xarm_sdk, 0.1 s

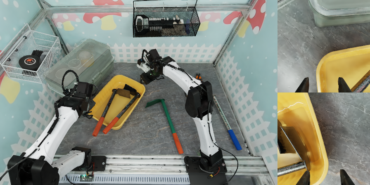R 459 7 122, 25 42 -87, 66 -73 -17, 40. L 252 327 144, 43 30 -85, 78 -60 18, 40. Camera -123 35 829, 57 0 -82, 1 -100 0
right.set_servo_cartesian([458.7, 6.8, 122.2, -169.2, -27.4, 37.1])
right.set_gripper_position(357)
left.set_servo_cartesian([251.6, 327.3, 144.5, 167.8, -29.3, 58.7])
left.set_gripper_position(362)

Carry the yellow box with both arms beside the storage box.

right.set_servo_cartesian([455.3, 6.4, 140.7, -167.6, -28.8, 36.9])
right.set_gripper_position(363)
left.set_servo_cartesian([246.0, 329.3, 144.4, 169.2, -29.1, 58.9])
left.set_gripper_position(359)
